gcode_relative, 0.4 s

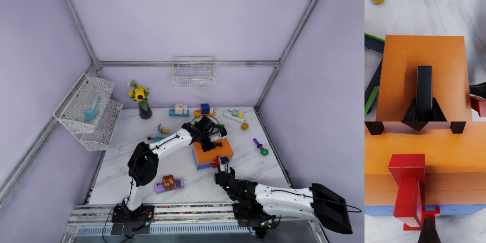R 207 -148 75, 86 15 -48, 18 -98 1, 0. L 296 -121 154, 11 -60 -79, -98 -18 0, 16. Camera -128 63 874, 64 -1 -77, -2 -100 0

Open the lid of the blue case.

T1 G91 G1 X-5.3 Y33.3 Z-11.8 A-11.4 B-4.9 C5.6 S0.0
T2 G91 G1 X3.7 Y-0.4 Z4.1 A-0.9 B1.8 C-0.1 S0.0
